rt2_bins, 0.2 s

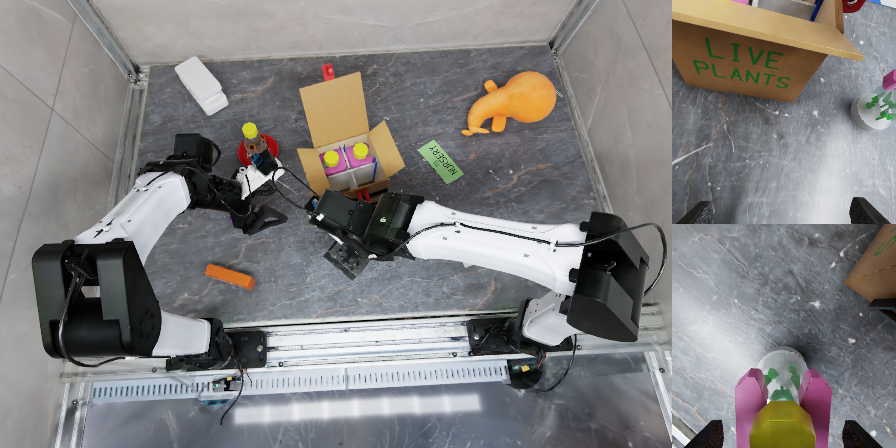R 178 27 104, 17 19 -97, 76 -65 1, 68. L 279 176 104, 8 -73 -68, -91 -33 24, 73. Camera -21 53 804, 34 0 -94, -5 -100 -2

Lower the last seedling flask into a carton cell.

0 128 128 129 128 128 128 70 128 128 128 128 128 128 55
